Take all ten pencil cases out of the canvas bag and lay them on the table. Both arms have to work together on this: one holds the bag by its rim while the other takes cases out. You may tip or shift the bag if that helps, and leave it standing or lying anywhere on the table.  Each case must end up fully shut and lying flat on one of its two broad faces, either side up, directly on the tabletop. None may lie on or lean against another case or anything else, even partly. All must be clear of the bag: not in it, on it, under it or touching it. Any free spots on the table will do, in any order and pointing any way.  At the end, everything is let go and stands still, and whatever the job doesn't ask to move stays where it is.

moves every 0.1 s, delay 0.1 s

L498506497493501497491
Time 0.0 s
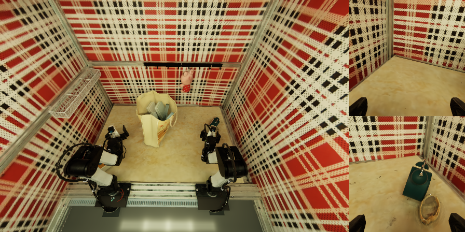C551 R574697375532519593595498468089 L399687372466502594594493534089

L497512494485501495491
L501495502480504493484
L506481512477506493488
L513468523476508494486
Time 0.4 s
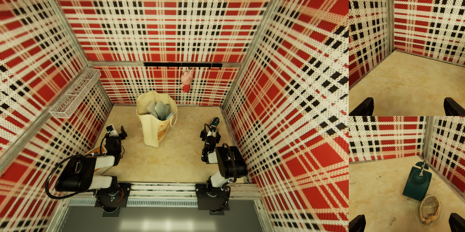C551 R574697375532519593595498468089 L398683372467510594594492534072

L517472525473508495492
L521480523471508496490
L524478522473508496493
L528475523476508497500
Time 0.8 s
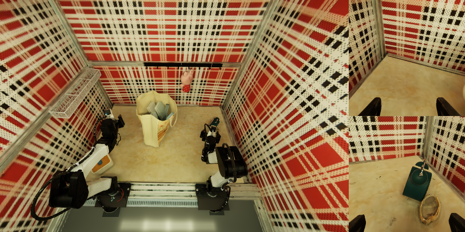C551 R574697375532519593595498468089 L402663382474524593596493529057

L529472523479507497500
L531470523480507497500
L534468523481506497500
L540472524480506497500
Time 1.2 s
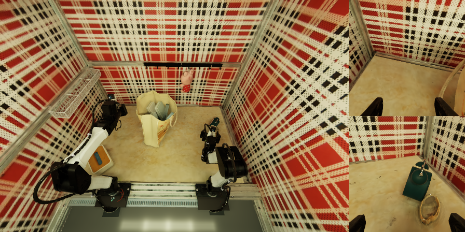C551 R574697375532519593595498468089 L412648393482538591597495522055

L545478523479505497500
L539498513479503498500
L528514503480501498500
L516524494482499499500
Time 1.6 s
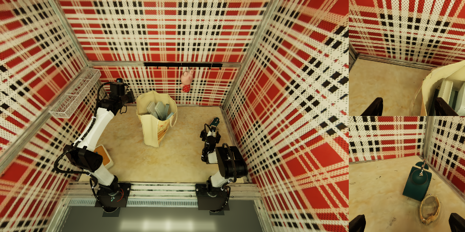C551 R574697375532519593595498468089 L427637404491550586599494514055

L510518495487498500500
L509510498491498500500
L509505499494498500500
L507503501495497499500
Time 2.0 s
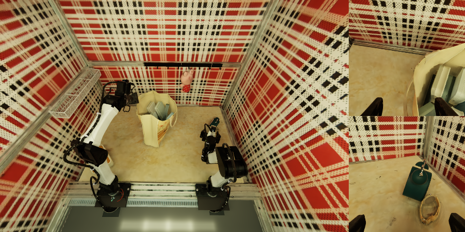C551 R574697375532519593595498468089 L432642403491561579599495514055

L506503501496497500500
L506503501496497500500
L506503501496498500500
L503502500497498500500
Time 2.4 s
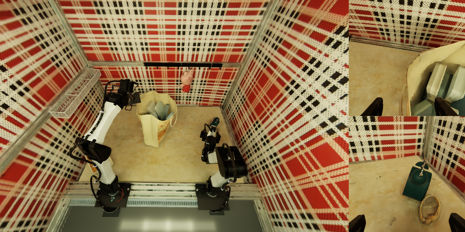C551 R574697375532519593595498468089 L435642404492564576599495515055

L500502500
L499502499
hold
hold
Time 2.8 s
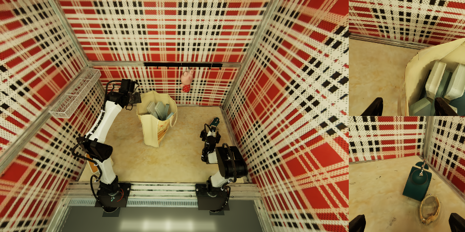C551 R574697375532519593595498468089 L435643404491566575599495515055

hold
L497512510
L495523517
L495524518
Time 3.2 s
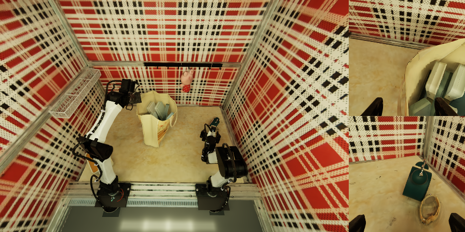C551 R574697375532519593595498468089 L436644404491566575599496516055

L495525520
L494520521
L494518520503501499500
L495516518503502500500
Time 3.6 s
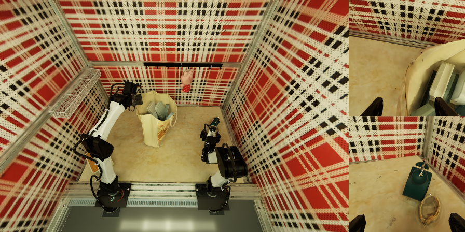C551 R574697375532519593595498468089 L435652408489567574598496518055

L497512514502503500500
L499509512502503500500
L499509511502503499500
L499512510
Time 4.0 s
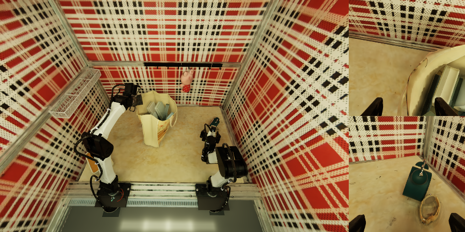C551 R574697375532519593595498468089 L434655411490566574598496517055

L498513510
L498512510
L498511510
L498511509
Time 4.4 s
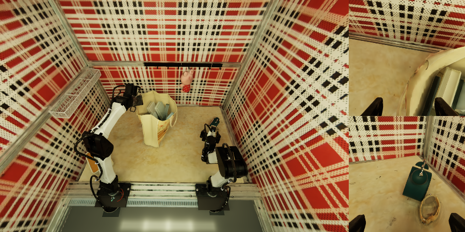C551 R574697375532519593595498468089 L434657413491566575598495517055

L498509507
L498507505
L498506504500501500460
L498505504500501501460
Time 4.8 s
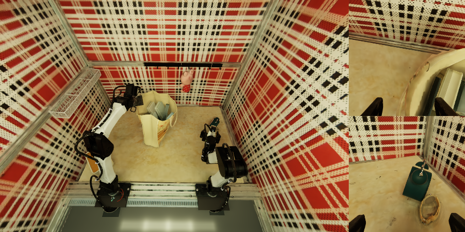C551 R574697375532519593595498468089 L434658414491565575599495517046

L498506504500501501464
L498505503500501500484
L500505502500502500495
L501505500499502501495
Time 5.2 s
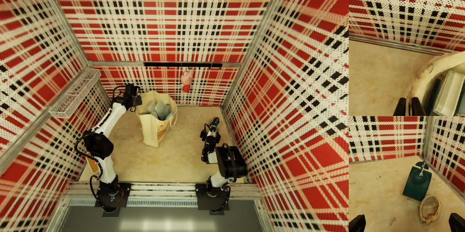C551 R574697375532519593595498468089 L433658415491565576598494517006

L501505499498501502495
L501505497498501502495
L500505497498501502495
L499505498498501502495
L499505497498501502495
L500505497498501502495
L499504498498501502495
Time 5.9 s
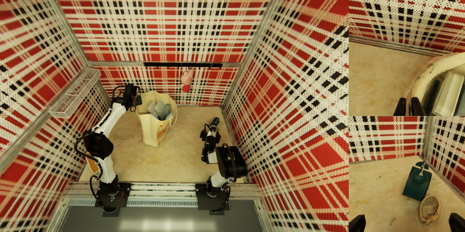C551 R574697375532519593595498468089 L433658416492564577598493516005

L499504498497501502495
L499504498497501502495
L499504497497501502495
L499504498497501502495
L499504498497501502495
L500504498498501502495
L500503498
L499503498
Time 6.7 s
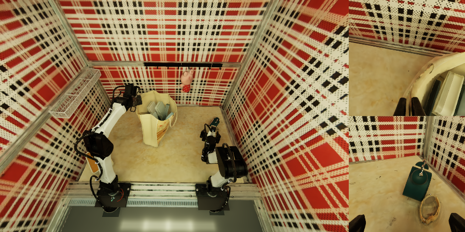C551 R574697375532519593595497468089 L433658416492564577598493516005

L499503498
L499503498
L500503498
L499503498
L499503498
L499503499
L499503498
L499503498
R506502502498494495500 L502492496500500507495
R513505503497488490500 L505482494502501513495
R510504503496483485493 L507472493504501519495
R498502502497478483493 L509464493506502522495
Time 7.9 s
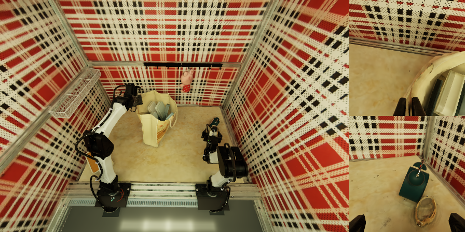C551 R578698376530520593596493471088 L435657415490563577599498514006

R479495502498474482493 L508463495508503523495
R470490502500473481500 L504464498509503522495
R463485499501473481495 L502466499511504521494
R461482496501474481500 L503465500512505521494
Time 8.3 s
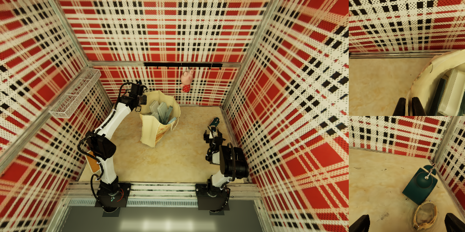C551 R575698376512520597597477493080 L443651413488558581599515504007

R456483494501475482495 L502466499514507520494
R453486492500476482500 L502464497515508518493
R461496494498482487500 L497465496513505513493
R462497493497483488500 L499464495514506511492
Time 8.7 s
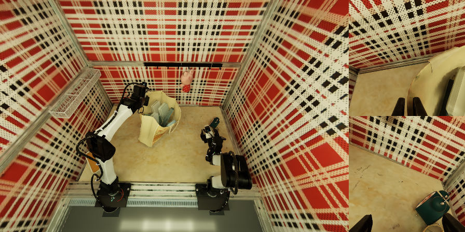C551 R564690375493516599591461513075 L447649414489550586595531494008

R462495493498484488500 L499465494514507510492
R464492494499485489500 L498467494513506508492
R462486496501484489494 L498466493513508507492
R461485497502484488494 L499467493514509506492
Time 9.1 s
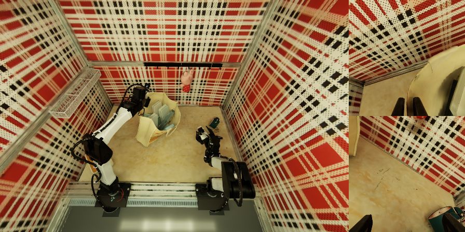C551 R553689372479519596583451527073 L449646412493544589590541487009

R463485497502485489500 L498468491514509505492
R461483495502485489500 L499469490514510504492
R460482495502485489500 L499470489514511503492
R462483495502485489500 L499472489514510502491
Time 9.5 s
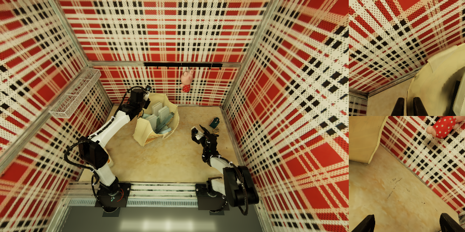C551 R541685371467520592572443538069 L451645409501538592585548480009

R461483495503485489500 L502478484514509503491
R460484494503485488500 L507484480515508505491
R463485494502485489500 L508488480514506504491
R462482494503485489500 L514494477514504505491
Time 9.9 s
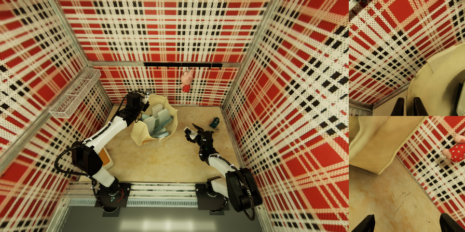C551 R529681369455522586559435547069 L453643404508529595580556476010

R462480494504484489500 L518501476513502506491
R465483493504485490500 L516505479510500505491
R464484493504484489500 L515513479509498505491
R462486492503483488500 L515521479509497505491
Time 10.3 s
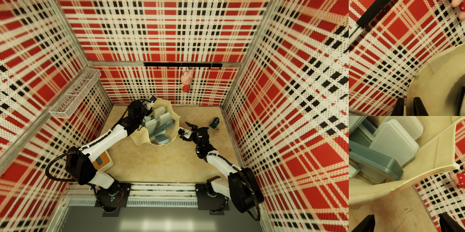C551 R518675368445523580545427552069 L460640395513516598572566480010

R467489493502485490500 L511523484506496503491
R461479492505481491500 L507524492502497500490
R456467491509477493500 L504526500497498497490
R457462492510478497500 L502526503495499496490
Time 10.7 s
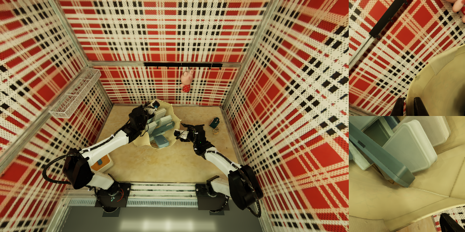C551 R513679367443537573527424560069 L462639389509505599568573490010

R453458489511475499500 L504527503494500495490
R450455486512472500500 L505527502494500495490
R448454484512470501500 L507527502494501495490
R445454480514465499500 L510527501493502495490
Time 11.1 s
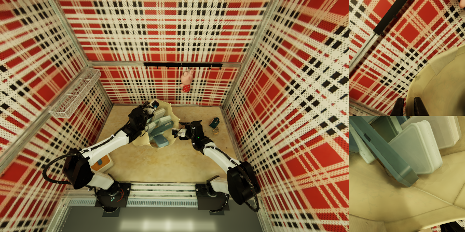C551 R511679369443545569516423562069 L460639390505504600568573494011

R446456477514466502500 L513527501493504495490
R444455474514463502500 L516526500493505495490
R445456472513464505500 L519527500493507495490
R445456472513466508500 L519527500493507494490
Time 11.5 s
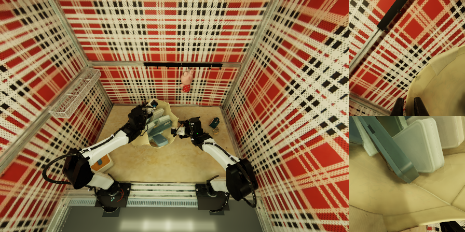C551 R510678371445551566505423563069 L458639390501504600568574496011

R445457471512467511500 L521526500493508494490
R445457470512467512500 L521526499493508494490
R445457471512468512500 L522526499493508494490
R445456471512468512500 L522527499493508494490
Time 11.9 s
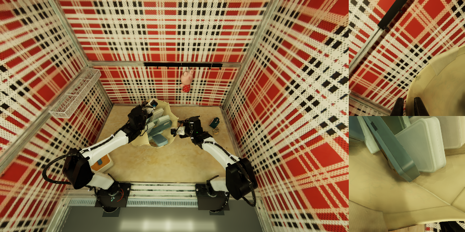C551 R510678371445552565501422563069 L457639390501504600568574497011

R445456471511468513500 L522526499493508494490
R445457471511468513500 L522527499493508494490
R445456471511468513500 L522526499493508494490
R445457471511468513500 L522527499493508494490
R445456471511468513500 L522527499493508494490
R445456471511468513500 L522527499493508494490
R445456471511468513500 L522526499493508494490
R500500500500500500500 L500500500500500500490
hold
R497499499
R495498497
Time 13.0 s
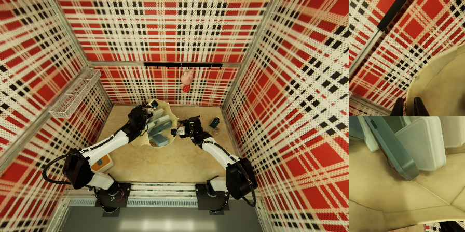C551 R511678371446552566501422563069 L458639390502504600565576496011

R494498497500497501500 L501501500500500496490
R494498497500497501500 L501501500500500496490
R502497495500497501500 L500501500500500496490
R511495494500497501500 L500501500500500496490
R522491488500497501500 L500501501495501491490
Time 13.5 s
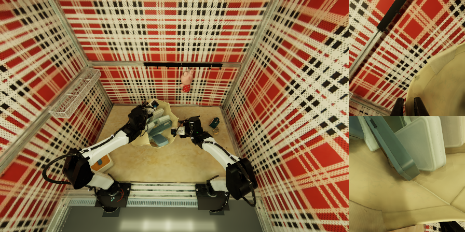C551 R511678371446552566501422563069 L458639390502504600565576496011

R531488483 L501501500490502486490
R535488479 L502501500486503482490
R535490477498498499500 L501501500484504479490
R522499481496497499500 L500501500484504478491
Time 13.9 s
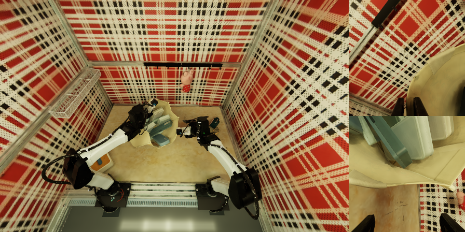C551 R520672368445549567502420560069 L459639390503512599570570489009

R511506486495497499500 L500501499483504477492
R502511490495497499500 L499494501486504481493
R501510493495498499500 L499488502489504484493
R503509495498493498500 L493486512495504489494
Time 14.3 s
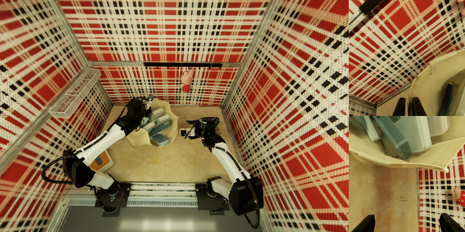C551 R524671365444549566501420560069 L458638391508526596580556478007

R506508496500487496500 L488484521499503492494
R490504496501483496500 L485484527503503495495
R472499495502481497500 L485485530505502497495
R464491495503483499500 L487484527506502498495
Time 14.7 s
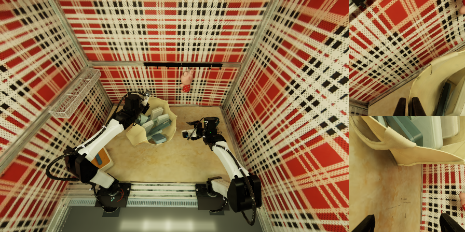C551 R525674364439552560492421561069 L454639397512533594582550472006

R460486495504484500500 L491486522508501500495
R462486498504486500500 L494488518509501501494
R463487499503487500500 L496490515510501501494
R467488500503489500500 L497490513509501501494
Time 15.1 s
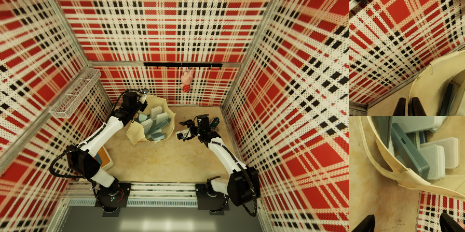C551 R512672363430551549481420557069 L451640402513533593582549471006

R473489501503491500500 L497489512509500500494
R478490501503492500500 L499489510508500500494
R482491501503493501500 L500489509508500500494
R485492501502494501500 L500489509507500500494
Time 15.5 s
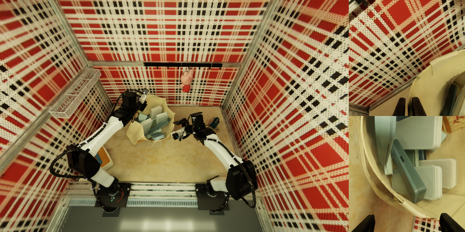C551 R504671362426551543475419553069 L451640402513532594581551471007

R486492501502495501500 L499489509507499499494
R486491501502495501500 L499489509507499499494
R488491501502496501500 L499489508507499499494
R488491501504490501500 L499489506506499499494
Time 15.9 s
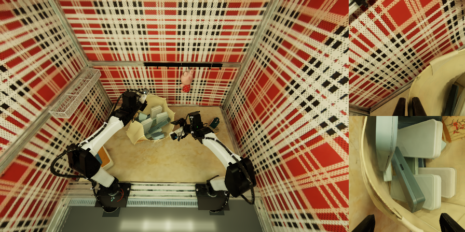C551 R500670362423551540473418551069 L451640403513531594581552472007

R489491500506485500500 L500489504506499498494
R491493500505487500500 L500489504505499498494
R495495499503491500500 L499489503504499498494
R498497498501495500500 L499489502504499497494
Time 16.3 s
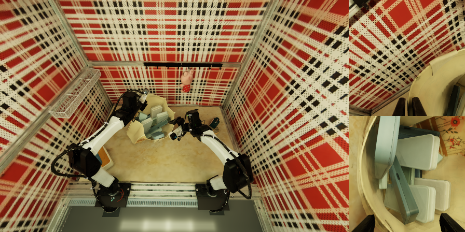C551 R497669362419549533468416544069 L451640404513529595580553472007

R500497500 L499489502504499497494
R500497502 L499489502504499497494
R501497503 L499489501504499497494
R501497502 L499489501503499498494
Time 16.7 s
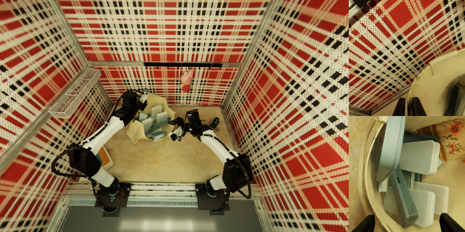C551 R496668361418548531466416542069 L451640405513529595580553473007

R501498501 L500490500503499498494
L500490500503500498494
L500490500503500498494
L500490500503500498494
L500490500503500498494
L500490500503500498494
L500490500503500498494
L500491500503500498494
L500491500503500498494
L500491500503500498494
L500491500503500498494
L500491499503500498494
L500491499502500498494
L500491500503500498494
L500491500502500498494
L500492500
L500492499
L500492500
L500492500
L500492500
L500492499
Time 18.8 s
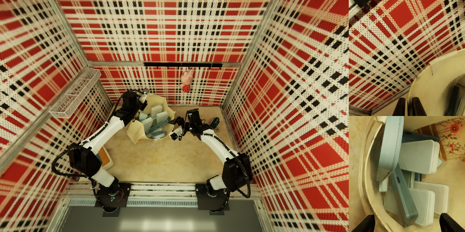C551 R497668362418549531466416542069 L451640405513529595581553473007

L500493499
L500493499
L500493499
L500493499
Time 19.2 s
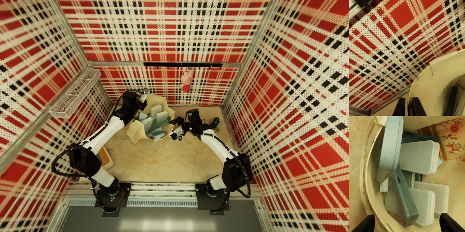C551 R497668362418549531466416542069 L451640405513528595581552473007

L500494499
L500494499
L500494499
L500494499
L500494499
L500495499
L500495499
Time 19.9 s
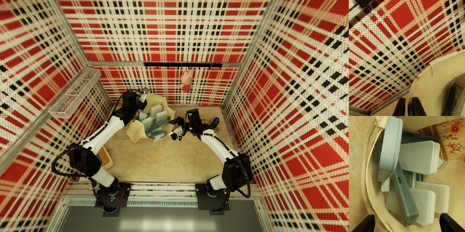C551 R497668362418549531466416542069 L451640405513528595581552473007

L500497499
L500498499
hold
hold
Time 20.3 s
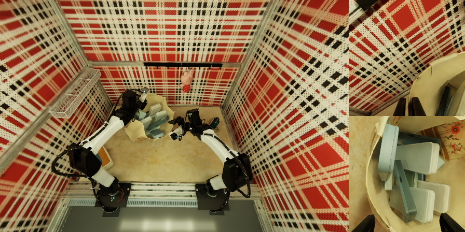C551 R497668362418548531466416542069 L451639405513527595582552474006

hold
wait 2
L497503495503501501495
L494505491506503501495
L495511490507503502495
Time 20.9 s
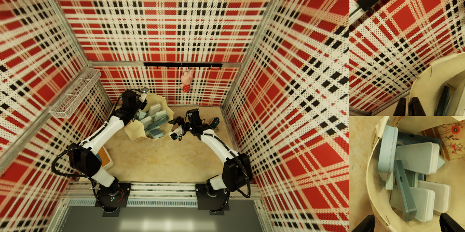C551 R497668362418548531466416542069 L450638405514526596582552474006

L498516492506504503495
L506518491506503506495
L513521487506502508495
L518523482505502510495
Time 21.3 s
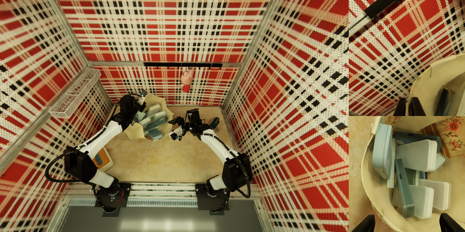C551 R497668362418548531466416542069 L450638401517517597581554477006

L518526480505500512495
L517528482503500512495
L513529485502499511495
L510529488501498510495
